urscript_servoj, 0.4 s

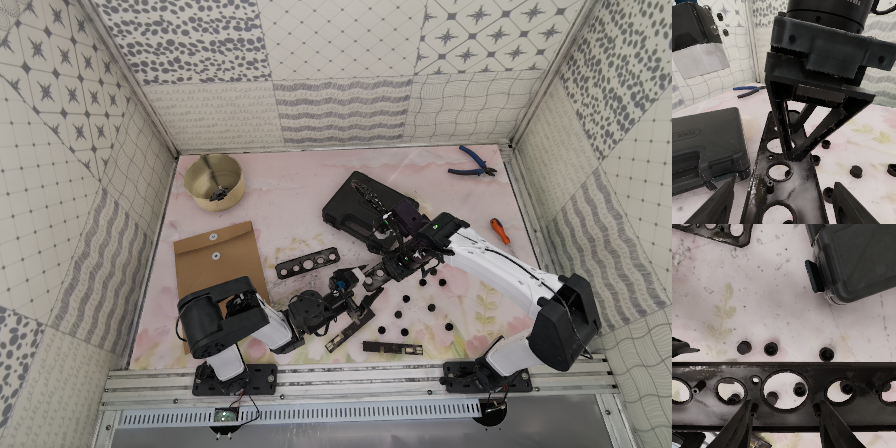R joints 41 85 69 -59 -3 6, 233 -93 134, 14 22 -97, 57 -81 -10, 46. L joints -62 96 16 77 -7 4, 200 -26 133, 57 -82 -6, -82 -57 -5, 67. Camera -139 38 977, 51 2 -86, -1 -100 -2
servoj([0.7104, 1.4873, 1.2085, -1.0234, -0.0600, 0.1052]) # right
rq_move(129) # right
servoj([-1.0863, 1.6827, 0.2752, 1.3519, -0.1216, 0.0697]) # left
rq_move(71) # left

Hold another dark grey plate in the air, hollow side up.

rq_move(141) # right
servoj([-1.0794, 1.7271, 0.3008, 1.3668, -0.1074, 0.0708]) # left
rq_move(74) # left
